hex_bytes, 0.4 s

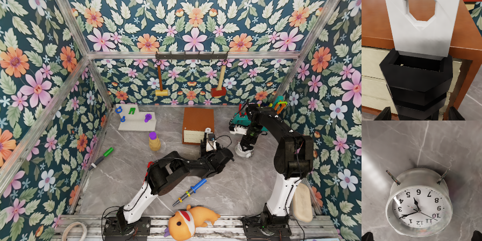R 358 801 501, 0 100 0, 50 0 87, 93. L 139 800 510, -12 24 96, 99 1 13, 55. Camera 889, 0 77 64, 100 1 0

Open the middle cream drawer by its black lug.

8008008008008008000027FE7F9802800800800664
